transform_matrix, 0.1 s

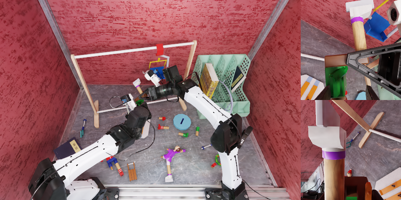R 403 96 279, 5 88 -47, 64 -39 -66, 47. L 343 105 279, 94 -11 -31, 8 -83 55, 44. Camera -119 73 890, 63 -1 -77, 0 -100 2
right matrix: 0.767 0.640 0.053 0.403 0.266 -0.392 0.881 0.096 0.584 -0.661 -0.470 0.279; gripper: 0.047
left matrix: 0.319 0.082 0.944 0.343 0.547 -0.829 -0.113 0.105 0.774 0.553 -0.309 0.279; gripper: 0.044

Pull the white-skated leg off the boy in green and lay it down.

right matrix: 0.723 0.686 0.087 0.406 0.233 -0.360 0.903 0.095 0.651 -0.632 -0.421 0.305; gripper: 0.002
left matrix: 0.289 0.084 0.954 0.342 0.570 -0.815 -0.101 0.109 0.769 0.573 -0.284 0.281; gripper: 0.045
